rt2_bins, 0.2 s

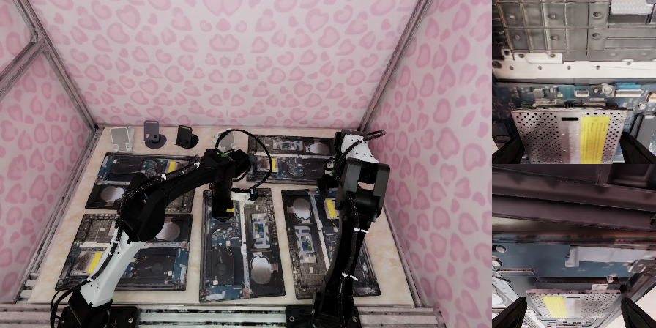R 371 -409 29, -29 -2 -96, 5 -100 1, 90. L 344 -17 22, -1 3 -100, -100 -6 1, 90. Camera -139 -80 882, 62 -2 -79, -1 -100 2

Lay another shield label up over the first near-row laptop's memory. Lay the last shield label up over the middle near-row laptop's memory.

0 128 128 128 128 128 128 0 129 129 130 128 128 128 0
